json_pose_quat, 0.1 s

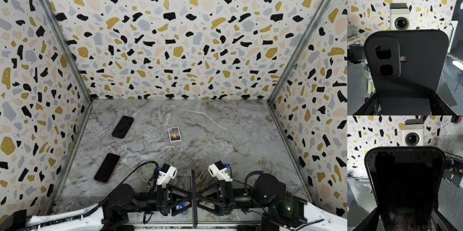R 45 -24 300, -1 100 -5, 0 -5 -100, 71. L 47 6 290, -1 -98 18, -2 18 98, 64. Camera -138 62 889, 65 -1 -76, 0 -100 1
{"right": {"position": [0.045, -0.024, 0.300], "rotation": [0.688, -0.726, -0.004, 0.006], "gripper": 0.071}, "left": {"position": [0.047, 0.006, 0.290], "rotation": [0.769, 0.639, -0.013, 0.004], "gripper": 0.064}}

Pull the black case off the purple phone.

{"right": {"position": [0.044, -0.020, 0.290], "rotation": [0.675, -0.738, -0.004, 0.018]}, "left": {"position": [0.047, 0.005, 0.280], "rotation": [0.749, 0.662, -0.009, -0.005], "gripper": 0.066}}
